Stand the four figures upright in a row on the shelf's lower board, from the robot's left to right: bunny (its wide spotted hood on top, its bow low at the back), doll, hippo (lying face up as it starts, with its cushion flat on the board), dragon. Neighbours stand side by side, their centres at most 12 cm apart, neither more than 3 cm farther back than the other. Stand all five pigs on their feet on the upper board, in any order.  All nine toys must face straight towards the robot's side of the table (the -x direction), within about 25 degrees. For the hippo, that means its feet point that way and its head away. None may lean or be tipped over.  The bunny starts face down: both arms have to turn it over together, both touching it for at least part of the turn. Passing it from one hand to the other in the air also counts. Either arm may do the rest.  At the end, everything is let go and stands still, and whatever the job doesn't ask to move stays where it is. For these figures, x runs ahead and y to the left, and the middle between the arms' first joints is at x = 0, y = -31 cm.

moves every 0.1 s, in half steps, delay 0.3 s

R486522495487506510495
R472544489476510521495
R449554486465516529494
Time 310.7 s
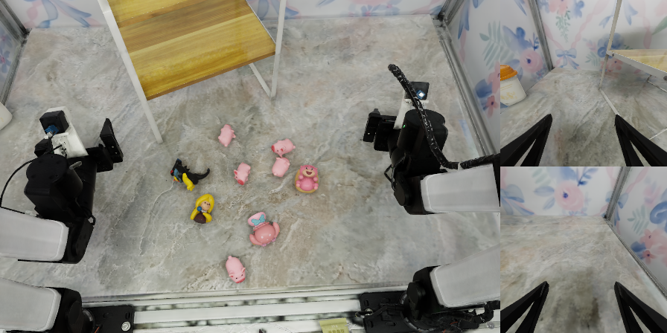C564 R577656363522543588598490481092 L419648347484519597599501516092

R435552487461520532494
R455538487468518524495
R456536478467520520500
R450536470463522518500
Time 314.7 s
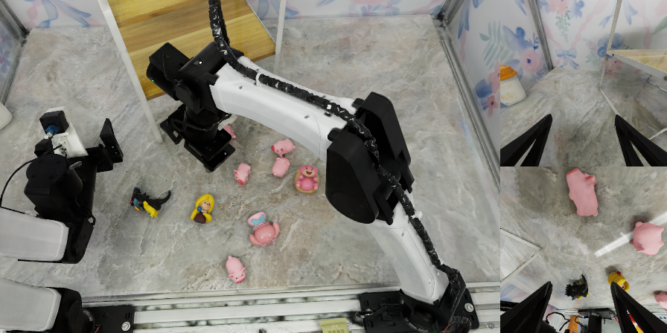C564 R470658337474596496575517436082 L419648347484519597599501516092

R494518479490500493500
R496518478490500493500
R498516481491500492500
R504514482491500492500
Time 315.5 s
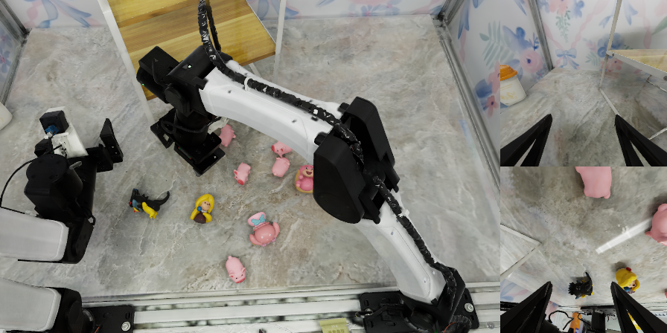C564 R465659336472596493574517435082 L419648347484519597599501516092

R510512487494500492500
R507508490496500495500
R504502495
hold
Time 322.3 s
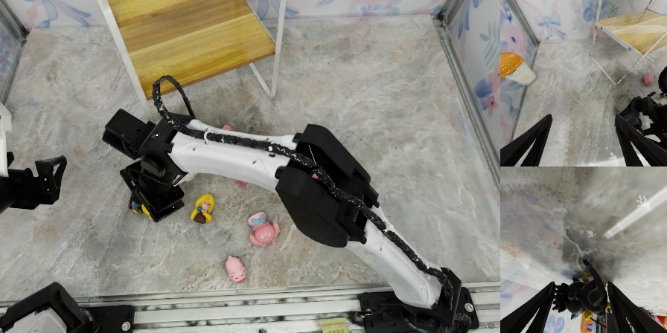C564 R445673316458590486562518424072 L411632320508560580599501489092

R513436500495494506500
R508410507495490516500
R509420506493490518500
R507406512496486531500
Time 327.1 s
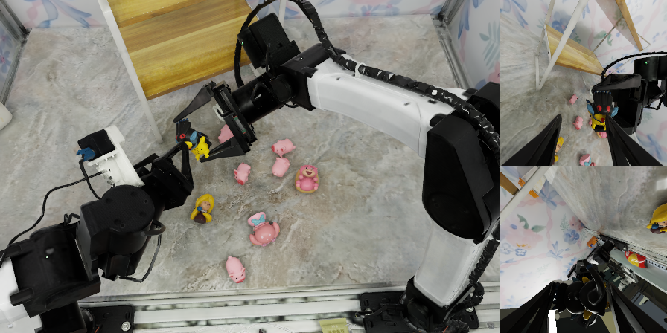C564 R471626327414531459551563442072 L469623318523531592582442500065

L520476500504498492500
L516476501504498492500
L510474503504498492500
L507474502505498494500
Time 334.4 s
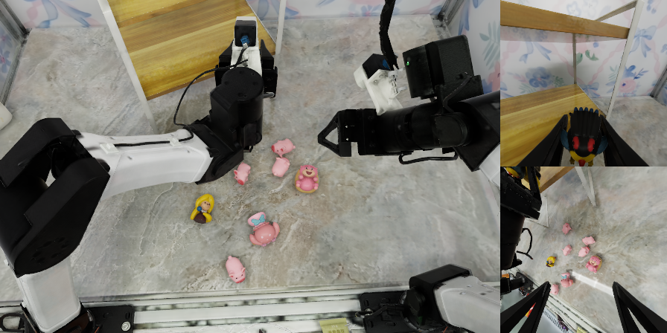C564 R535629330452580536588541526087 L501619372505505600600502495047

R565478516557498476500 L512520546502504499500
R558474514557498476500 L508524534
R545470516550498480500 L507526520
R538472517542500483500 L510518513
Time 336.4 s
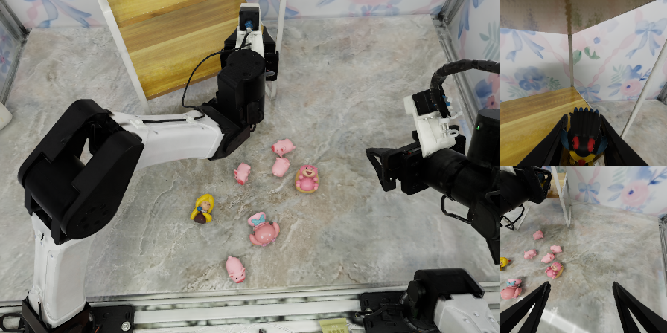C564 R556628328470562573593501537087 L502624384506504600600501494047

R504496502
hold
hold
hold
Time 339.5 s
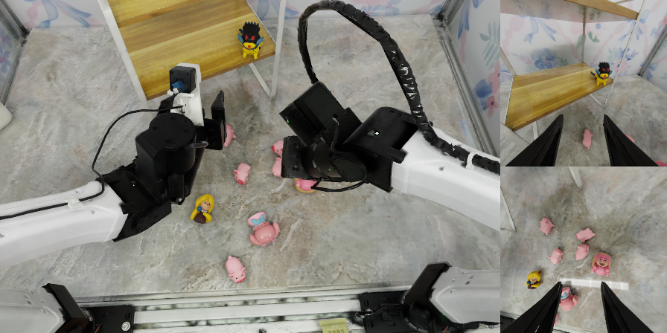C564 R518645327481591537598520499053 L480625346519523596598498481059

R444524470470520500500 L441554452468518504500
R429526466467520500500 L424558447464516505500
R447524470472518499500 L444550452470514503500
R449526466473520498500 L449552453469516506500
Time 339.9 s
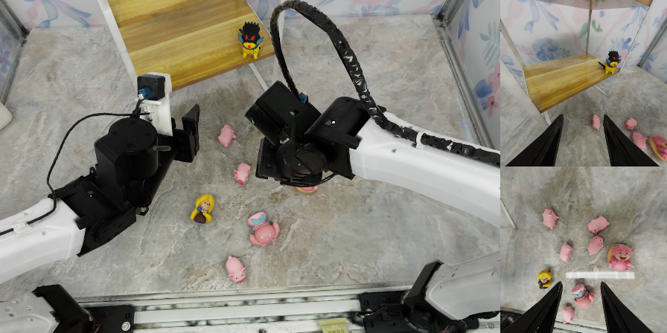C564 R508649326482595527597522490053 L469627341523531592597497477059

R445526464470522497500 L444558452469516509500
R429530463468522497500 L424558450467514510500
R449528466473518498500 L449548453474514509500
R458528464475516497500 L455550451474514509500
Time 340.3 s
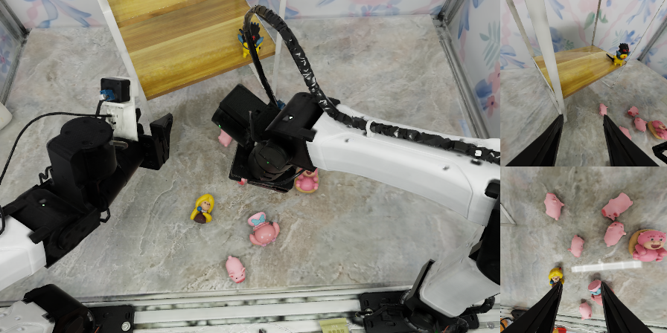C564 R498652323482597518596522481053 L458628337526539588597494475059

R458526464476516495500 L451554452474514512500
R442526466476516495500 L430550451473512513500
R460524470480512493500 L453544458478510511500
R474524472482508493500 L462538453479514509500
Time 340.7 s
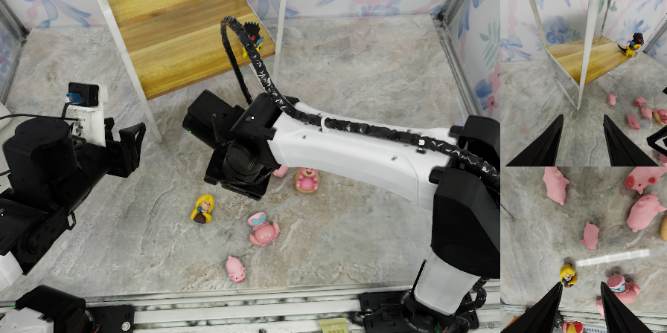C564 R488656320481598509593521471053 L446630334525546585597494475059

R482522476487506493500 L459528453482512509500
R473522481490502493500 L434520453483506508500
R478520481491500492500 L458512462488508507500
R493518480491500492500 L468504464491508504500
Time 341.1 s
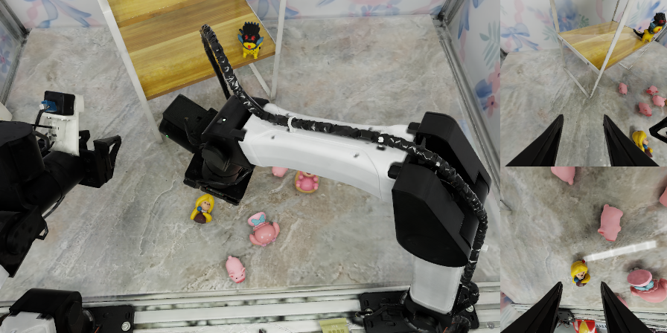C564 R480658319479598504592521466053 L435634330521555581597496477059

R505514481493502490500 L470502467494506502500
R509512483493502490500 L459496469497498502500
R509512483493502490500 L462494473497498502500
R508512484493502490500 L485496477
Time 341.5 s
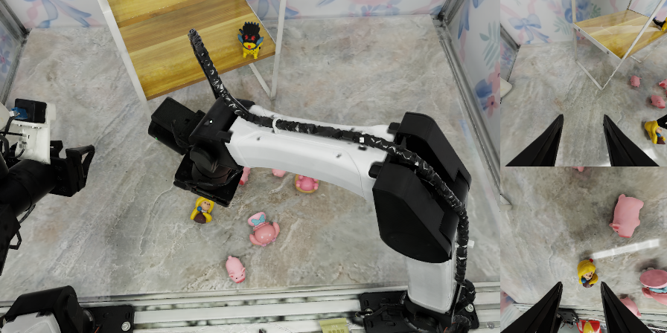C564 R475660318478598503592521466053 L423635326516559579598499481059

R506512485494500492500 L490496480497504500500
R504510489495500494500 L493498480497504500500
R505506494 L491500482
L495498484499502498500
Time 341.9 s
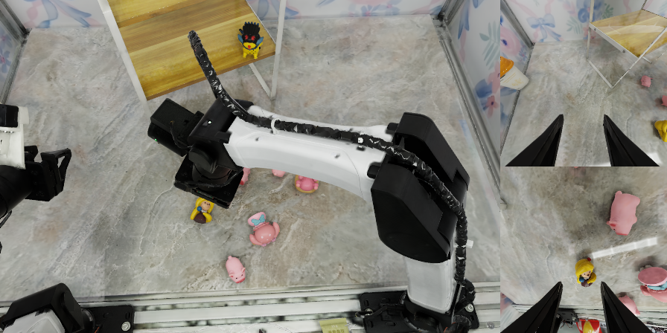C564 R476660317480598501592519465053 L415633323510560580599501487059

L496498485
L499498486499502498500
L496496485
L500496487499502498500
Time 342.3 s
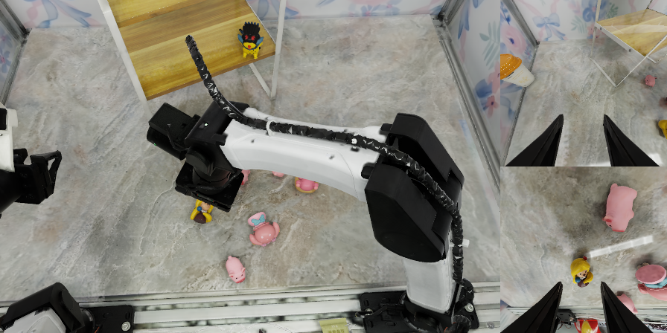C564 R477662316483598499592516464053 L412633322508560580599501489059

L504498489
L508500491
L511502492
L511500492
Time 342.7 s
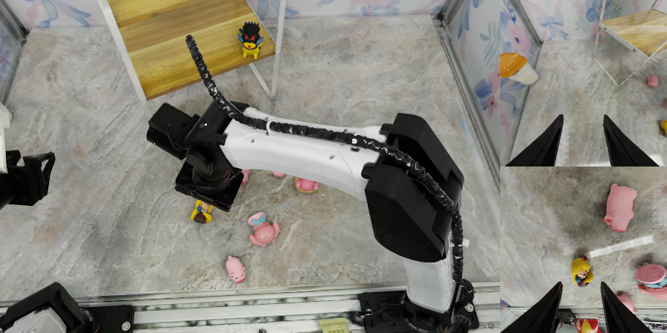C564 R477662316483598499592516464053 L409632321506560580600502491059

L511500492
L511500492
L510500493
L506500495
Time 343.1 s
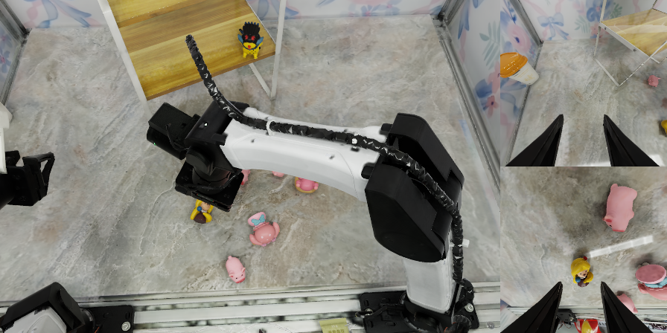C564 R477662316483598499592516464053 L409632321506560580600502491059

L503500498
hold
hold
hold
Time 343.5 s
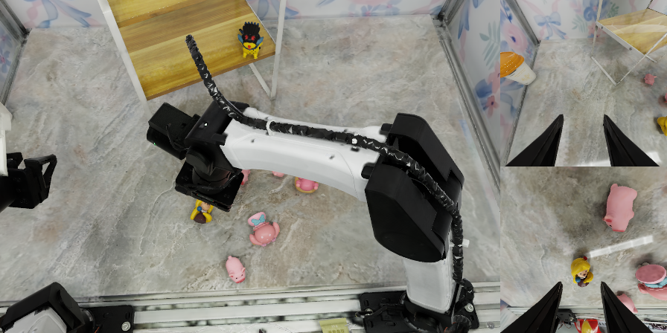C564 R477662316483598499592516464053 L411632320508560579599501489059

hold
R486514508500498507500
R473528513501496514500
R477542510501496512500
R487556503499496506500
R499554498
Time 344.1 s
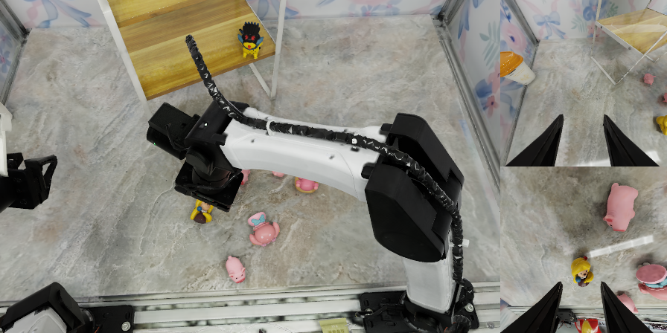C564 R476662316481598499592517465053 L411632320509560579599500489059

R503548498498498497500
R506538495
R511534494498498494500
R512526493498498494495
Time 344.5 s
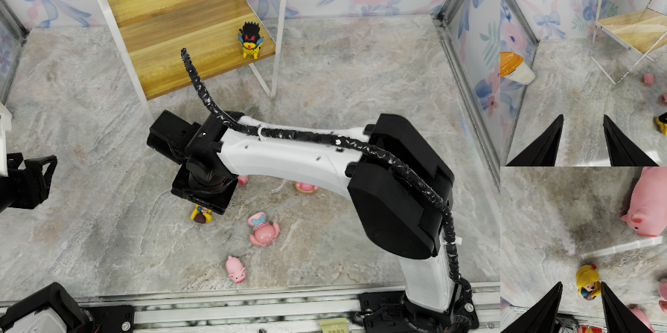C564 R473668316478597499591521465053 L411632320509560579599500489059

R514522495498498494495
R514518495499498496494
R514516495499498496494
R514516495499498496494
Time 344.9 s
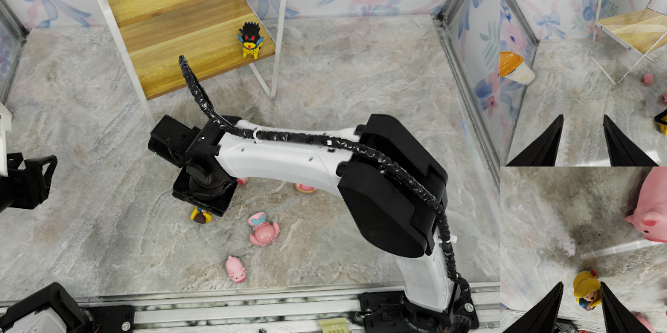C564 R473671317478598499592520465049 L411632320509560579599500489059

R512514496498498497494
R510510497498500497494
R506506498499500498494
R503502498499500498494
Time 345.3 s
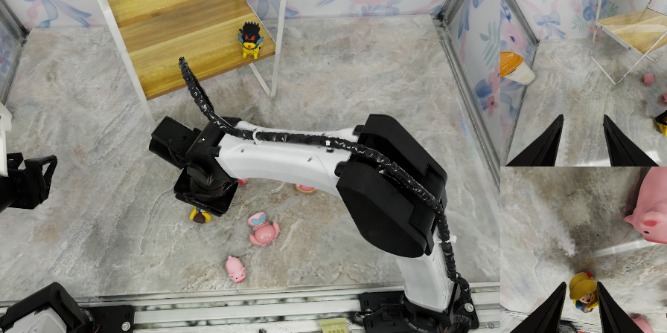C564 R473672316479598498592519465041 L411632320509560579599500489059

R503504498499500498494
R503502498499500498495
R503502498499500498507
R509492496498500497500
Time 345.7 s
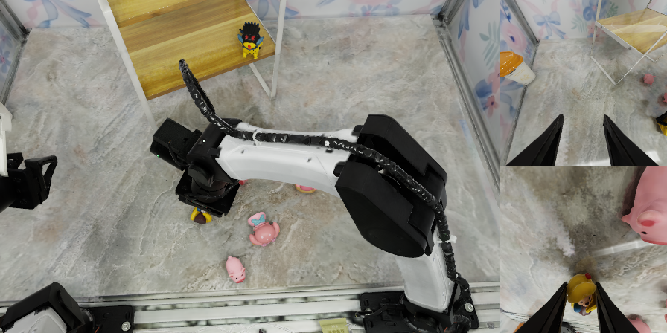C564 R474672316479598498592519466037 L411632320509560579599500489059

R512480493498500494500
R509460496
R509442496499500498500
R502432503
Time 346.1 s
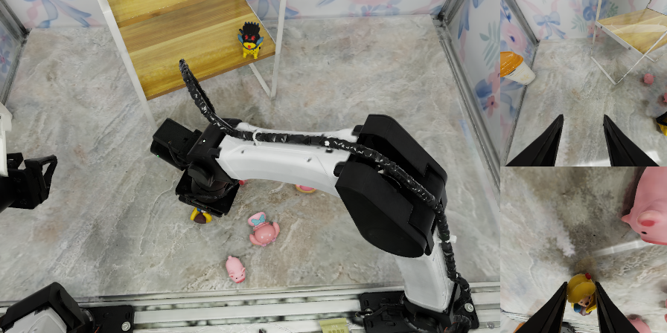C564 R474672316479598498592519466037 L411632320509560579599500489059

R493426508503500508500
R489432508504500509500
R489440508506500511500
R490446507506500511500
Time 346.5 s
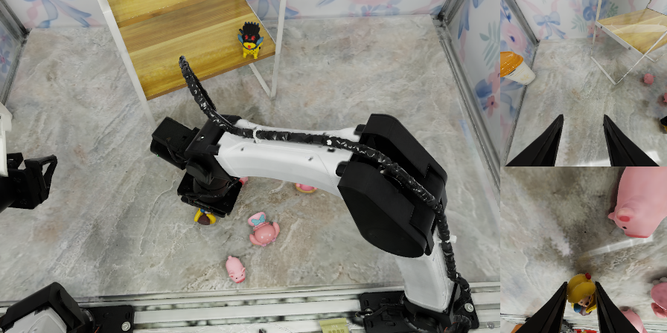C564 R476670315484599496593514465037 L411632320509560579599500489059

R490450507506500511500
R490450507506500511500
R490450507506500511500
R490456507504502509500
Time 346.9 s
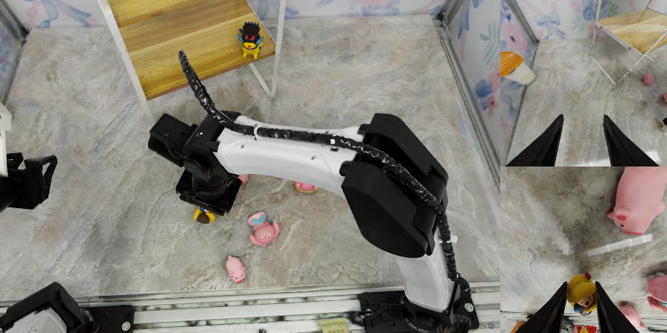C564 R476669315484599495593514466037 L411632320509560579599500489059

R490470507505502506500
R495490504
R501504502
R503508500
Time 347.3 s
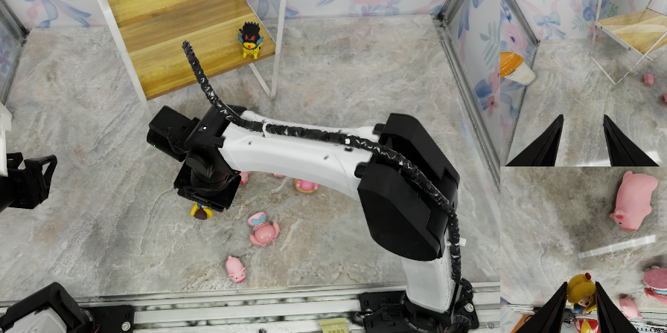C564 R475663315480598498592518466037 L411632320509560579599500489059

R503506500
R501506502
R501506502
R501506502
R501506502
R501506502
R501506502
R500506500
R505500524512500496500
R512496546525502493500
R515484572540502492500
R514472590551502494500
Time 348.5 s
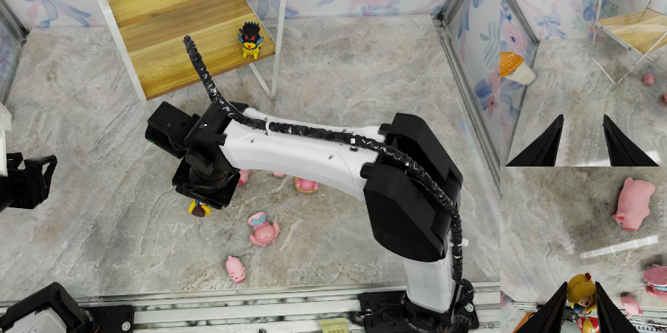C564 R474661316479598499592519466037 L411632320509560579599501489059

R511460597556500498500
R506448601561498501500
R507436598562496503500
R507430595564494504500
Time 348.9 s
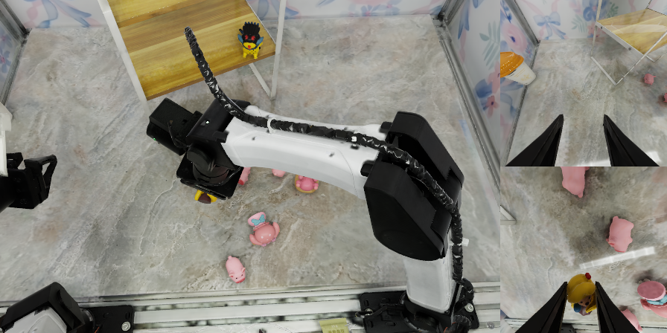C564 R477661325484598514592520467037 L411632320509560579599501489059

R506424591565494506500
R507422585565494506500
R508418580565494506500
R508414577566494507500
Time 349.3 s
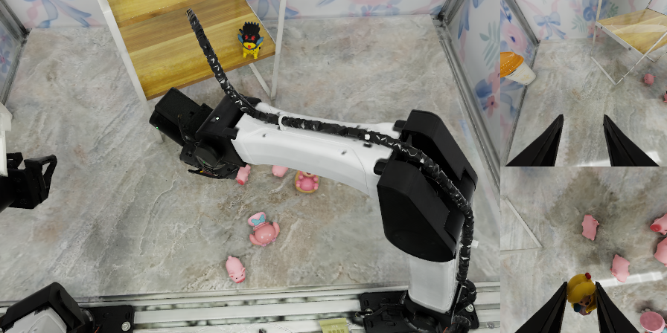C564 R479654338485591539593527474037 L411632320509560579599501489059

R512408572569496508500
R514404567569498508500
R519398558569500508500
R524392552568502511500
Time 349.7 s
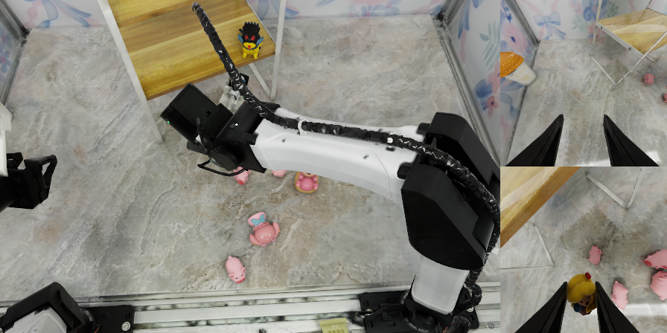C564 R482647347483578561593532485037 L411632320509560579599501489059

R536390543569504508500
R541386537569508508500
R543384533566512505500
R543384527565516503500
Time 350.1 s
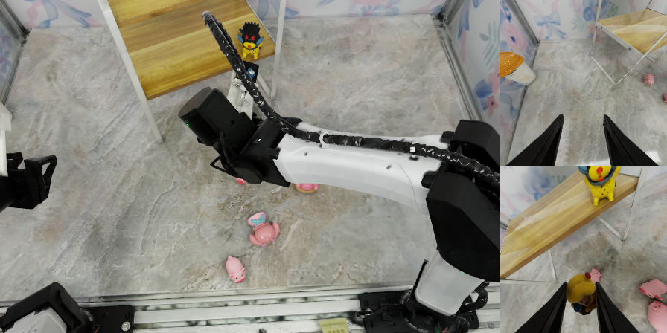C564 R486638353482559579594535496037 L411632320509560579599501489059

R537384522563518500500
R535386516562522498500
R504392522555524493500
R477402525550528490500
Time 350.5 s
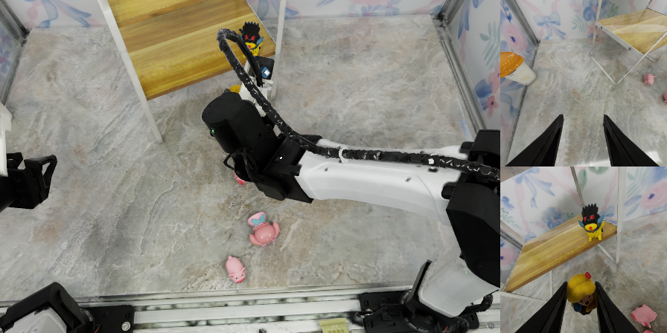C564 R492628356486536592595532502037 L411632320509560579599501489059

R443436528536522488500
R421462522523516487500
R419476519517510489500
R440476513512508493500
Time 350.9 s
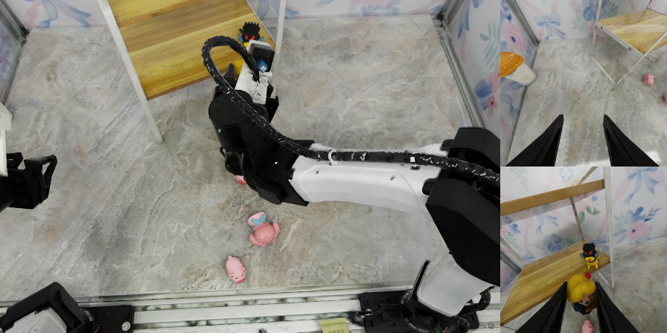C564 R493616361499513599597526498037 L411632320509560579599501489059

R438488514511506494500
R432498517509504496500
R417504520510502497500
R427514530509498498500
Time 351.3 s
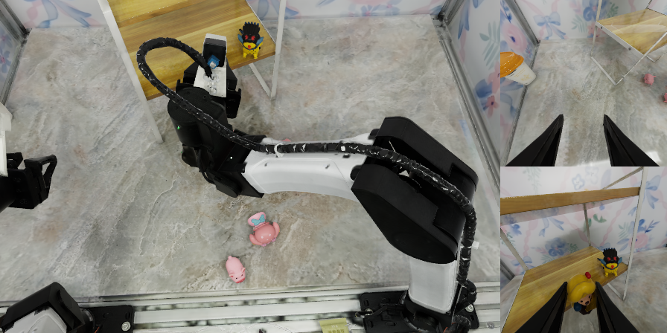C564 R481615365505507600598518494037 L411632320509560579599501489059

R447514536507496500500
R465508539505496504500
R473498531506494505500
R484496532505496506500
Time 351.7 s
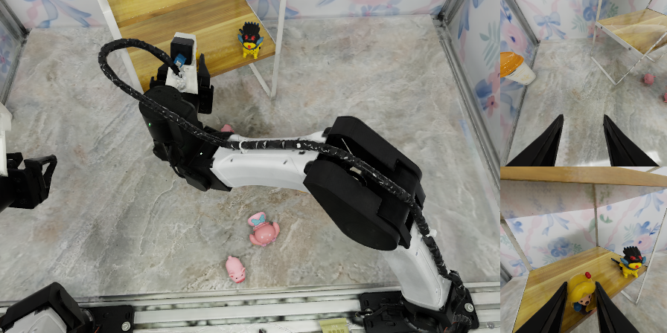C564 R470618369507504600599515492037 L411632320509560579599501489059

R487502530504494505500
R489506528502494503500
R487508525502494503500
R487508523502494503500
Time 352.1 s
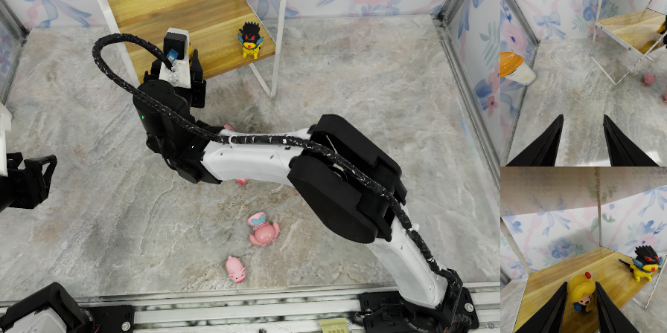C564 R468618373508503600598516492037 L411632320509560579599501489059

R486510518502494503500
R488512517502494503500
R489514516502494503500
R488510511504494505500
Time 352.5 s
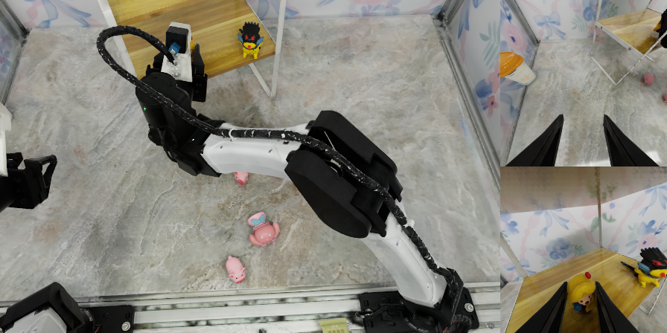C564 R468619377508503600598516491037 L411632320509560579599501489059

R488504507504494505500
R486500505505494506500
R485498504505494506500
R485498504505494506500
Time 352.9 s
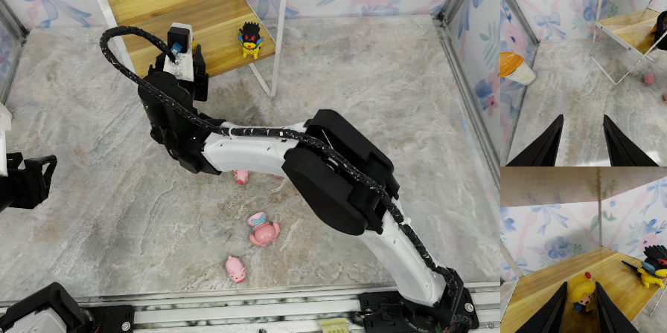C564 R468621379509503600598515491037 L411632320509560579599501489059

R485498504505494506500
R490498503504494505500
R493498500
R496498501
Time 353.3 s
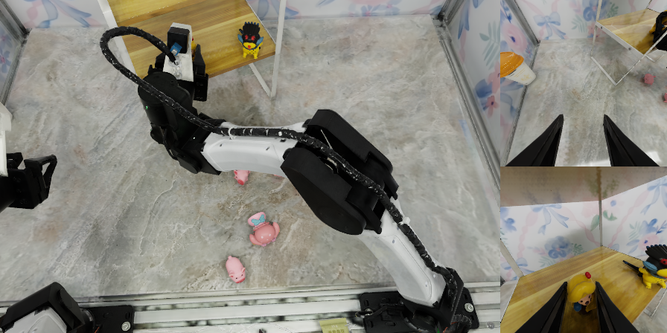C564 R468622379508503600598516492037 L411632320509560579599501489059

hold
hold
hold
hold
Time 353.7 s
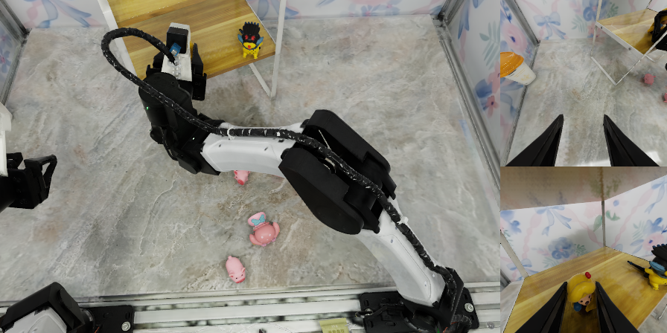C564 R466621379506502600598518494037 L411632320509560579599501489059

hold
R503498500500502500514
R503498500500502500513
R503498500500502500508
hold
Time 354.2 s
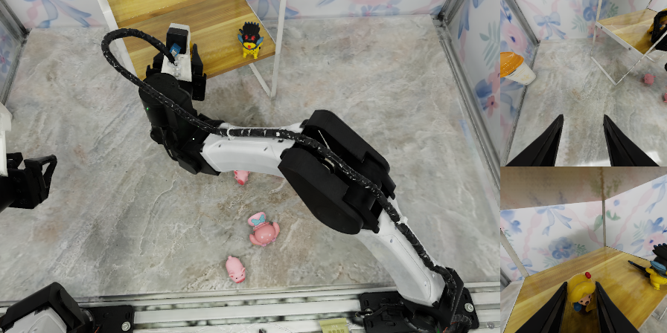C564 R466621379505502600598518494039 L411632320509560579599501489059

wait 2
R501498482 L506504518502498503495
R501494464501504502500 L512508536505498504495
R500492444 L536520551507500502494
R500492427 L550536555504500499494
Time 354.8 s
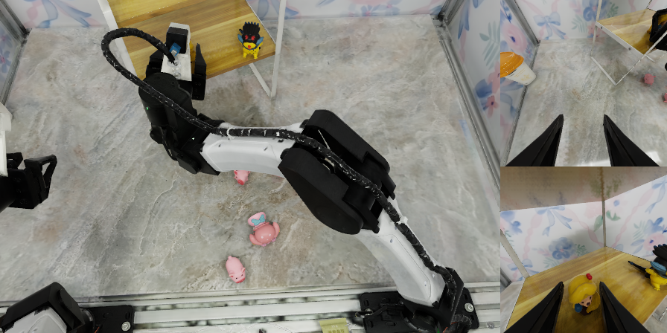C564 R466621379505502600598518494049 L410632320508560579599501489059

R500484427 L544544544500498497494
R522470440498496497500 L543540540500496497494
R550460457496494495500 L548534536505496496494
R570452467494492495500 L562538536505500496494
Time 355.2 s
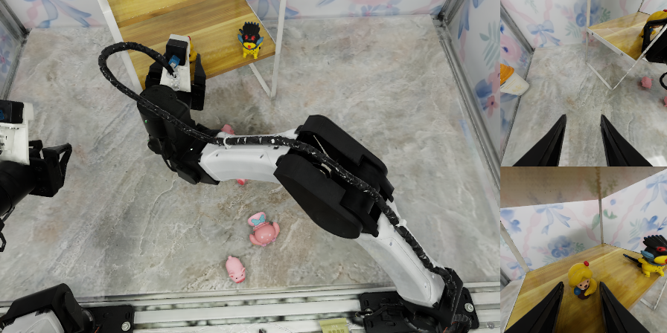C564 R466624374507502600598518493049 L418634326511558581599504484050

R581454474494490495500 L570538532505502496500
R584470479491488494500 L569536528505500496500
R587488479488488491500 L571534527505498496500
R558498484490490493500 L546524518505496496500
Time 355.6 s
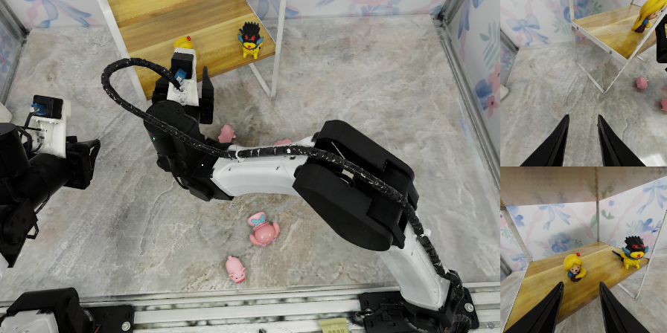C564 R472622366505504600599513495049 L428639332515558580598502480043

R555504480490490493500 L545526516505494496500
R562508476490490493500 L552530516503494498500
R581516468486490491500 L572540515500498497500
R566504477491492494500 L552536508
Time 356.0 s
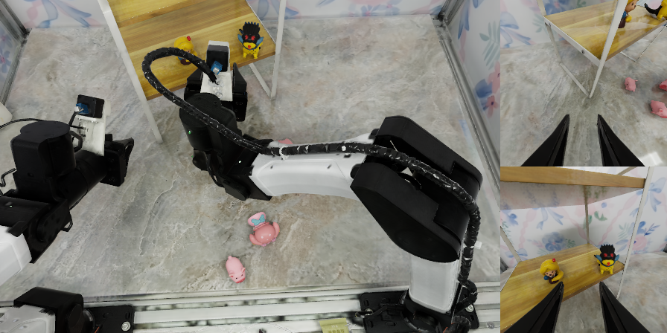C564 R484619365502508600599510497049 L440643335520557580597501475042

R563502477489490496500 L544530512502494499500
R562512473487488493500 L551528514503494498500
R576526465482486489500 L569540515500498500500
R559518472484488492500 L553528513
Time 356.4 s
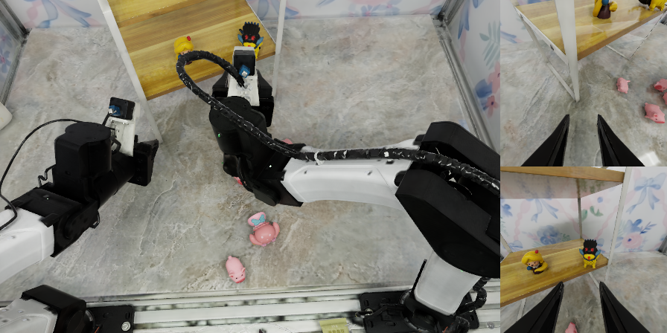C564 R494621362499513599600506500049 L451648337522558579596501473042

R558522471482486493500 L553514520502496499500
R561532464478482491500 L560510522502498499500
R577544456473480485500 L579524521497502500500
R559534465479484489500 L556526510
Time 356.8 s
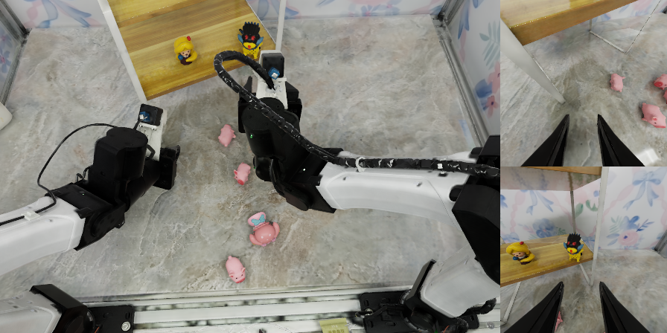C564 R504623359496520598600503504049 L460655338522561576596502471042

R551532458476478491500 L550528510494500502500
R552542450470472490500 L554528512494500502500
R558548444467472487500 L561530511492502503500
R563538437467470490500 L556532508492504503500
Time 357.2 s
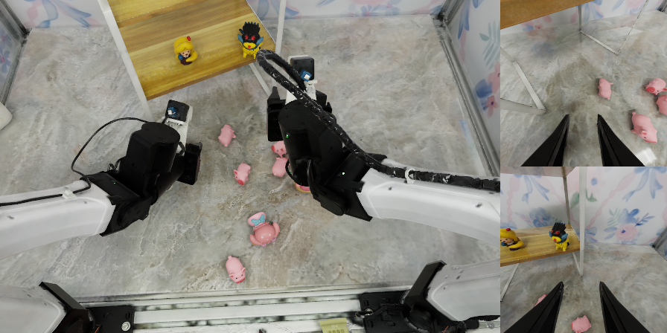C564 R515626356491529595600500510049 L470658341524562575595501468042

R557538429464464489500 L545530506494502505500
R554544426463464488500 L538528504494502505500
R556542425466466488500 L523524497494502505500
R555544420466466485500 L507522492494500505500
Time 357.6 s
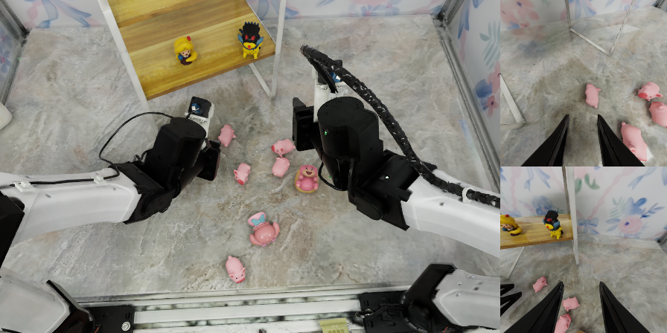C564 R525627350482539590598500520049 L480660344526563573594501466042

R561546416466466485500 L497522490494498505500
R546542425472470489500 L497522490494498505500
R545534433477476490500 L497522490495498506500
R541528441481482492500 L497522490495500506500
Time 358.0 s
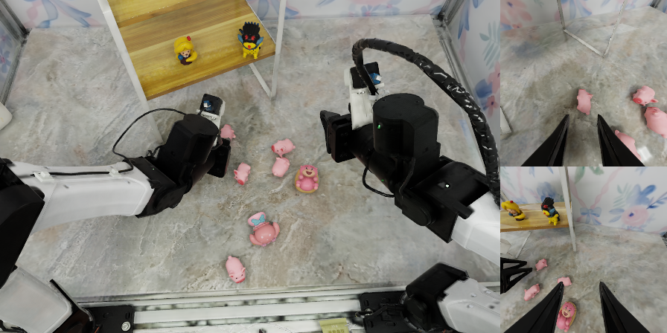C564 R536627343473549583595501530049 L484661345527563572593501464042

R544518449487486493500 L498520491495500506500
R539508455491488494500 L497516492
R527504462492488496500 L496510495
R517500467495488496500 L499504498
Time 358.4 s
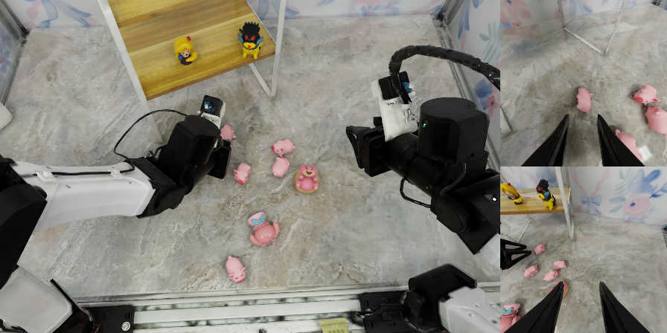C564 R546628336471557577594501535049 L484662345526565572594501465042

R511494472499490498500
R507492477499492498500
R506492478500492500500
R505490481502494499500
